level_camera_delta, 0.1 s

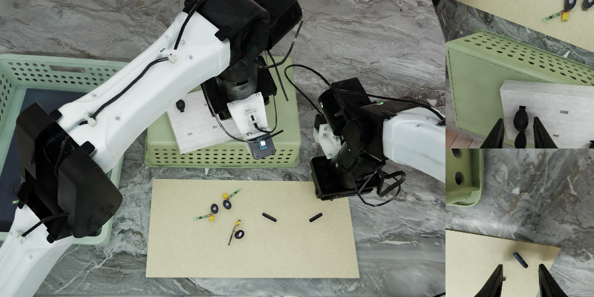R 233 685 254, 0 100 -1, 98 0 19, 39. L 62 582 355, 14 98 11, -93 17 -32, 31. Camera 712, 5 90 44, 100 -6 0

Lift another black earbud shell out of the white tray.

R500500500 L499506500499500501501
